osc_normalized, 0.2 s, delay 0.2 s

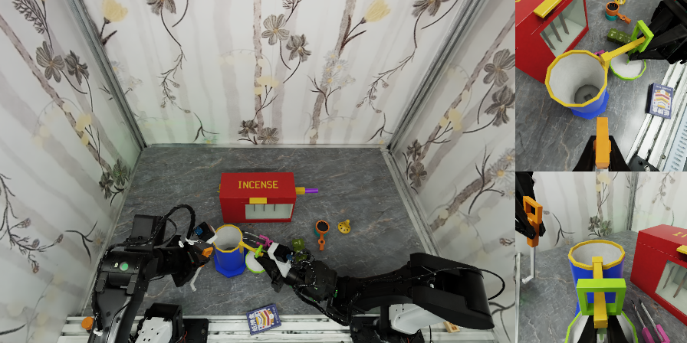R 161 56 160, 53 84 -12, 84 -54 -1, 10. L 139 205 212, 34 -57 -75, -85 -53 2, 13. Camera -123 75 891, 63 -2 -77, -1 -100 1

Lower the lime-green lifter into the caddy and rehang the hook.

[-0.010, -0.018, -0.001, -0.006, 0.003, 0.004, 0.91, 0.018, -0.053, 0.090, -0.039, -0.031, 0.016, 1.00]
